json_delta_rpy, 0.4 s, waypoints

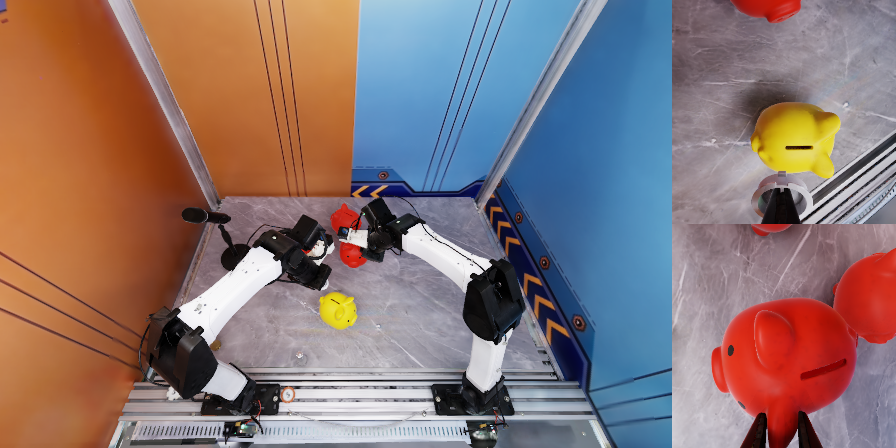R 394 -39 144, 39 28 -88, 91 -25 33, 20. L 253 95 179, 14 -36 -92, -47 -84 26, 1. Camera -120 51 868, 65 0 -76, 0 -100 0

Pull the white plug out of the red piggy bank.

{"right": {"position": {"x": 5.2, "y": 5.5, "z": -34.1}, "rotation": {"roll": -3.4, "pitch": 1.0, "yaw": 2.7}, "grip": 0.00}, "left": {"position": {"x": -17.4, "y": 17.5, "z": 0.5}, "rotation": {"roll": 10.2, "pitch": 0.6, "yaw": -8.9}, "grip": 0.00}}
